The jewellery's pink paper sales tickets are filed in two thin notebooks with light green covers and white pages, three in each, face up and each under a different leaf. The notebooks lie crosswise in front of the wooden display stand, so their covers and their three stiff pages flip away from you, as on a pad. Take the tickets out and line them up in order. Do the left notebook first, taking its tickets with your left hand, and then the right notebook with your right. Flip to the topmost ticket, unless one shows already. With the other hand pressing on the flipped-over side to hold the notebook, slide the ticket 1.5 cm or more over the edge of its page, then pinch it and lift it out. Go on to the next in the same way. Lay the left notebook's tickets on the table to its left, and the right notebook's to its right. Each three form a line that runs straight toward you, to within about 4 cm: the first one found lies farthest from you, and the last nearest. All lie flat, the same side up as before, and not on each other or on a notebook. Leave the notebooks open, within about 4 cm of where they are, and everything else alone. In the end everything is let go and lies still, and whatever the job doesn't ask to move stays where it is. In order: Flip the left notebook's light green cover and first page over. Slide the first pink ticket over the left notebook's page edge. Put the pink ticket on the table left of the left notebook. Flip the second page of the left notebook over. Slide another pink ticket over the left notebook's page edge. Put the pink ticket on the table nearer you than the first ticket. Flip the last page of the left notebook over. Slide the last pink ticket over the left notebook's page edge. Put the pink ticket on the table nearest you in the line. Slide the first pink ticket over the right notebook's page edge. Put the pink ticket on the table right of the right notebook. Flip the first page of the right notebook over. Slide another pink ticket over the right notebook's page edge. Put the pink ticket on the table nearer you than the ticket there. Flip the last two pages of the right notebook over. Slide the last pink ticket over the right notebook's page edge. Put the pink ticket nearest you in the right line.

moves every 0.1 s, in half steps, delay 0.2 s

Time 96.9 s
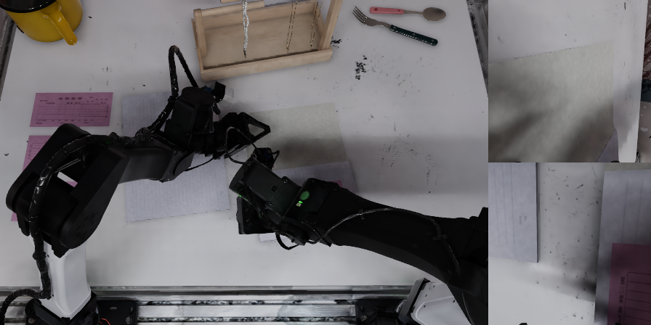C570 R500706295468593517594531512049 L507710342582549530552414498049

R477492522510504505500 L476580473480494517500
R479492518508504503500 L476580473479494518500
R485494513505502503500 L476580473479494518500
R492496507 L478580471479494518500
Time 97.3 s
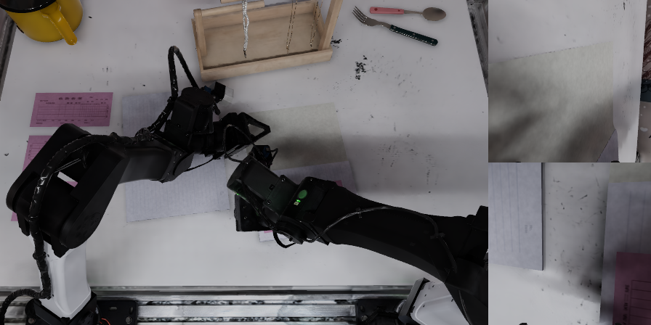C570 R498706297467592520594531511049 L507710342582549530552414498049

L478580471479494518500
L476580473479494518500
L476580473479494518500
L476580473479494518500
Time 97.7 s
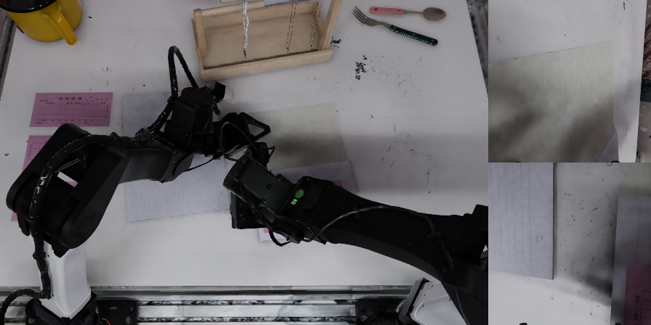C570 R497705298466591522594532511049 L507710342582549530552414498049

R500510494501500502500 L476580473479494518500
R501516492 L476580473479494518500
R502526490 L478580471479494518500
R508538488 L478580471479494518500
R515540487 L478580471479494518500
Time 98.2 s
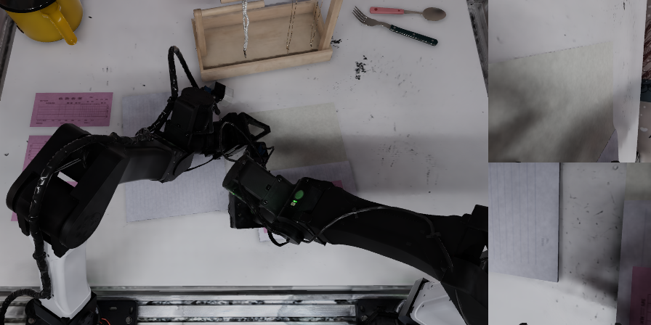C570 R496705298464590523593534512049 L507710342582549530552414498049

R522540483496500495500 L476580473479494518500
R519528486 L476580473479494518500
R515518490 L476580473479494518500
R509512492 L476580473479494518500
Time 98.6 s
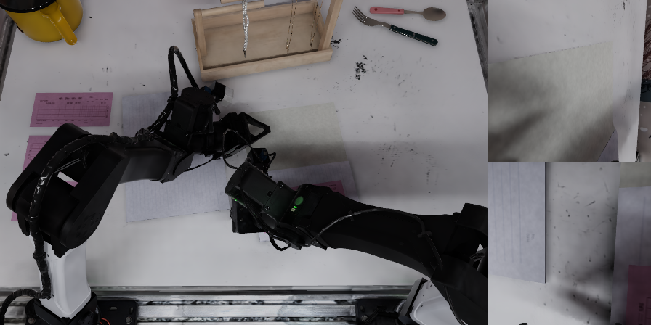C570 R497710297466591523594533511049 L507710342582549530552414498049

R509512492 L476580473479494518500
R512512492 L478580471479494518500
R512512492 L478580471479494518500
R511512491 L478580471479494518500
